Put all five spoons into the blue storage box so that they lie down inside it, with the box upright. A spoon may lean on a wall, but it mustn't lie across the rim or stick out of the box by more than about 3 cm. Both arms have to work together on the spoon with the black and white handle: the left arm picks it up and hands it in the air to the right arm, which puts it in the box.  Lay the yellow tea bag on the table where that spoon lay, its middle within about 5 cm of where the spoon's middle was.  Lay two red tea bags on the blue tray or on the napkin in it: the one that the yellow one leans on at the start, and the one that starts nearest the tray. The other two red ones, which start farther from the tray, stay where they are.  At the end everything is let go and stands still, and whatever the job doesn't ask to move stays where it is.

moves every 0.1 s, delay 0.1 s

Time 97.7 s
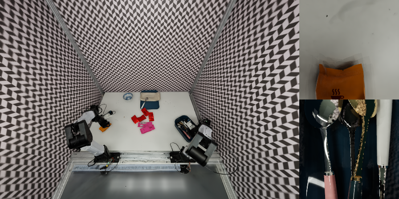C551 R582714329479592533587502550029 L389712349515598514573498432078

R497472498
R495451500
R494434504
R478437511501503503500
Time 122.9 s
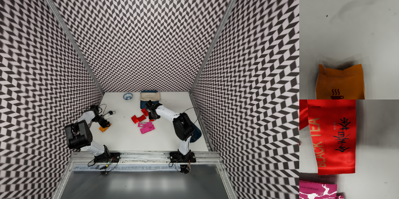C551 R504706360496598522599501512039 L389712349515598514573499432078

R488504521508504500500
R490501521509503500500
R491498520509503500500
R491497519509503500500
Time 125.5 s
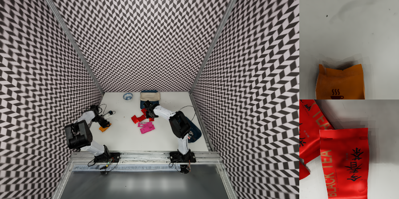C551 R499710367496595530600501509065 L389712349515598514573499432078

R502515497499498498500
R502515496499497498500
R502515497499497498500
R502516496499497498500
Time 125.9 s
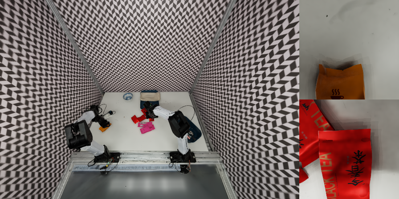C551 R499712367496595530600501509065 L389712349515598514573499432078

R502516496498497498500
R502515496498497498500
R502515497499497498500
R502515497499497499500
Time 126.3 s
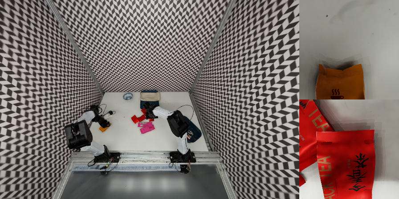C551 R499715367496595530600501510065 L389712349515598514573499432078

R502515496499497499500
R502516496498497499500
R502516497498497498500
R502516497498498498500
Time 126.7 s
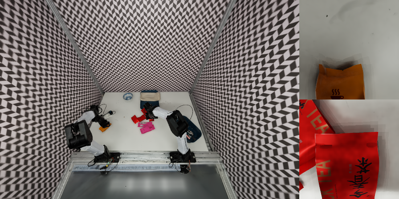C551 R498717368496595530599501510065 L389712349515598514573499432078

R502516496498498499500
R502515496
R503514496
R503515495
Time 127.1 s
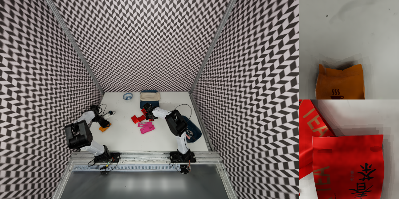C551 R498720368496595530599501511065 L389712349515598514573499432078

R503517495498498499500
R504516494498498499500
R504516494498498499500
R504516493498498499500
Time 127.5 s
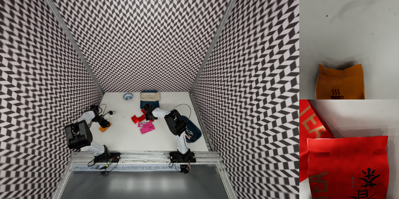C551 R498722368496595530599501511065 L389712349515598514573499432078

R504515494498498499500
R500500500500500500500
R500500500
hold
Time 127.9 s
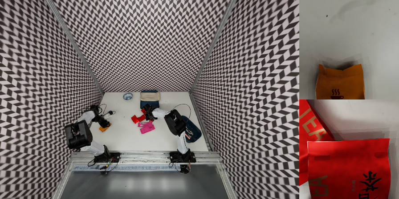C551 R498723369495595531599501511065 L389712349515598514573499432078

hold
R501502498
R502502498
R501502498
R501501498500500500460
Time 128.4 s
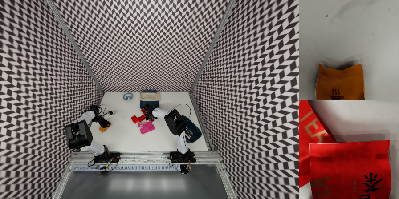C551 R498722369495595532599501511065 L389712349515598514573499432078

R501501499500500500460
R501501499500500500460
R501501499500500500460
R501501499500500500460
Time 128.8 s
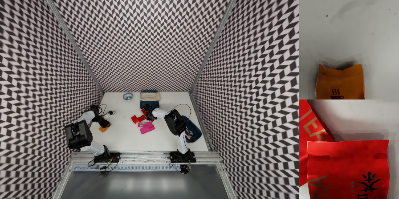C551 R498722369495595531599501511052 L389712349515598514573499432078

R501501499
R501501499
R500494500
R499487501
R498472503
R495458507
R503453519
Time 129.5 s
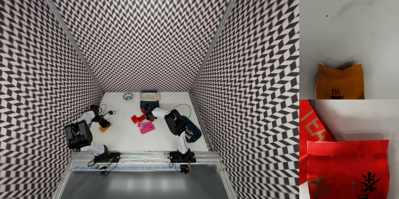C551 R497720369496595531599501511052 L389712349515598514573499432078

R513454528
R520470534
R524485539498499498490
R519501535496498497490
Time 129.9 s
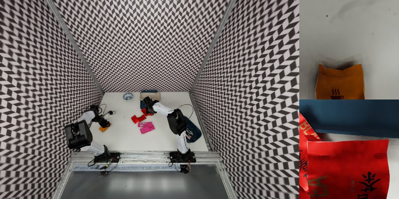C551 R499705383494593536600503508052 L389712349515598514573499432078

R515511532494496497490
R513510532495496498490
R512505533496496499490
R512506536498496500490
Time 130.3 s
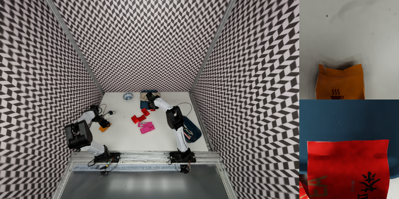C551 R503709393497594534600500508052 L389712349515598514573499432078

R511511535497497500490
R510515530497497499490
R507514518496497499490
R504516509496496500490
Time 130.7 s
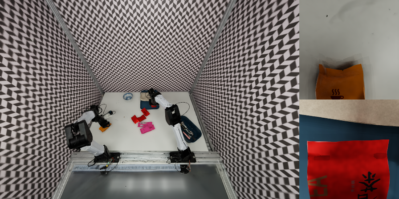C551 R506711406497594534600500508052 L389712349515598514573499432078

R502515505497497500490
R500516507498497501490
R501516508
R501513509
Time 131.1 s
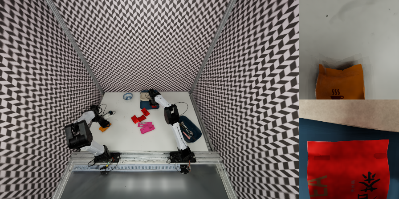C551 R506717407498595532599499510052 L389712349515598514573499432078

R501509509
R500506510
R499506510
R499507510
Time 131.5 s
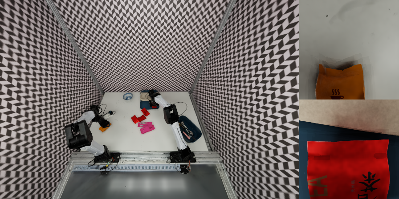C551 R506720408498595531599499510052 L389712349515598514573499432078

R500508509
R501506507
R501503506
R501501505
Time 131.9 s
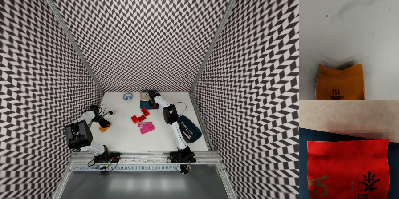C551 R506722410498595531599499510052 L389712349515598514573499432078

R501501505
R501501504
R501501504
R501501504
R501501504
R501501504
R501501504
R501501504
R501501504
R501501503
R501501502
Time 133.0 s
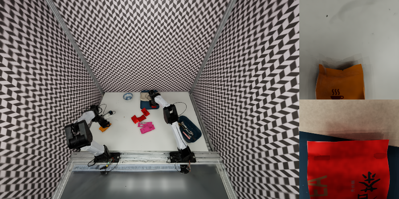C551 R506722410497595531599500511052 L389712349515598514573499432078

hold
hold
hold
R499501501500500500521
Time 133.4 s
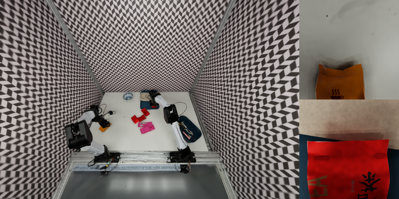C551 R507722411497595531599500511052 L389712349515598514573499432078

R499501501500500500521
R500501500500500500519
R500503498
R500502498
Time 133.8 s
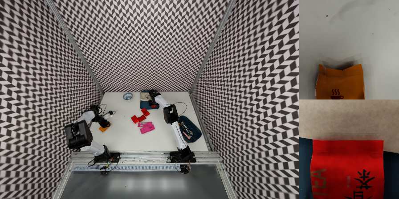C551 R506722411497595532599500511071 L389712349515598514573499432078

R500503498
R500494498
R501487498
R501472497
R501461496
R494454482497498499500
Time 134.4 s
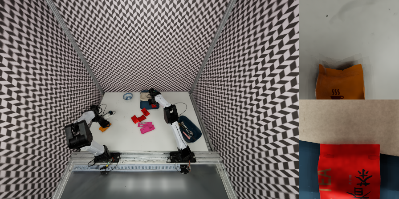C551 R506716413496594534599501511071 L389712349515598514573499432078

R488453468496497498500
R484470454493496497500
R477470448495494498500
R471467448498494500500
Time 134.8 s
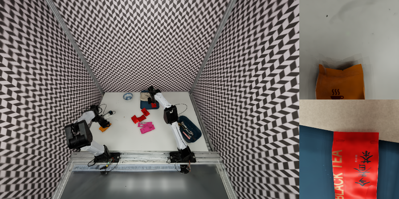C551 R504709407496595530599499514071 L389712349515598514573499432078

R478467463501496501500
R479471468502498502500
R480478468502498502500
R481482464501498501500
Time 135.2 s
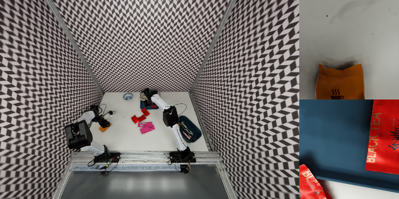C551 R495704395495596527598499521071 L389712349515598514573499432078

R480480468502498502500
R482484478503499503500
R487490486504500503500
R492495490503501502500
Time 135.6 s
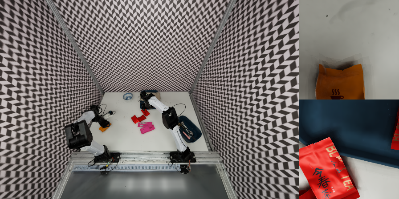C551 R489705387494597525597499526071 L389712349515598514573499432078

R492496491503501502500
R491493492503501502500
R492492492503501502500
R493492492503501502500
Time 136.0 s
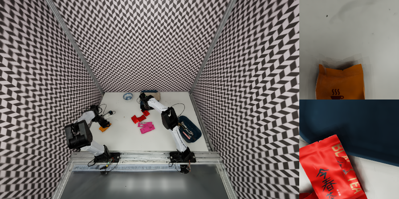C551 R487709385494597525597500526071 L389712349515598514573499432078

R495494492503501501500
R495493492
R495491493503501501500
R496488494503501501500
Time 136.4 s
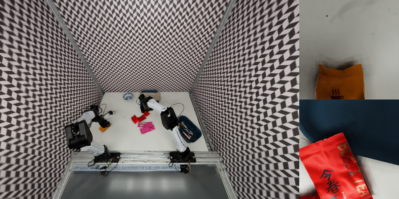C551 R486711384493597525596500526071 L389712349515598514573499432078

R498488494
R499487494
R500488494
R500487494
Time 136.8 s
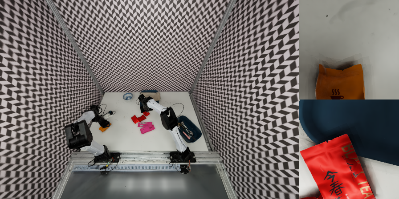C551 R485711384493596526596500527071 L389712349515598514573499432078

R500487494
R500487494
R500487494
R500487494
R500487494
R500487494
R500487495
R501487497
R502491499
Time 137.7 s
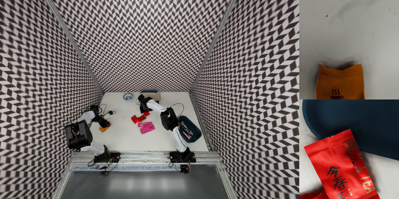C551 R485710383493596526596500526071 L389712349515598514573499432078

R503496500
R503500500
R503500500
R502500500
R502500500
R502500500
R503500500
R502500500
R502500500
R502500499
R502500500
R502503500500499500500
R501506500500497500500
R501507501500497500500
